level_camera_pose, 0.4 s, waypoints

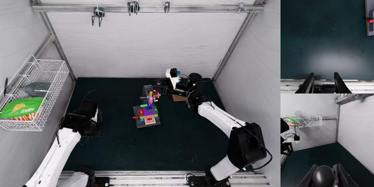R 86 546 512, -95 2 31, 31 2 95, 36. L -219 697 333, 0 94 34, 100 0 2, 40. Camera 877, 1 77 64, 100 -1 0
R521636378405502531531502595036 L445674333500594534600500502040

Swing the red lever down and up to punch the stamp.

R521635386405499531530528591035 L445674333499594534600500502040
